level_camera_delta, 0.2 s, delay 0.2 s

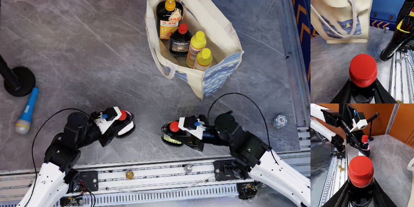R 65 1178 239, -92 35 19, 21 2 98, 40. L -114 1220 280, 76 45 47, 53 -2 -85, 40. Camera 1376, 0 96 27, 100 0 0

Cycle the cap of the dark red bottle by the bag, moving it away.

R523529543502532502460 L481513450505514495460
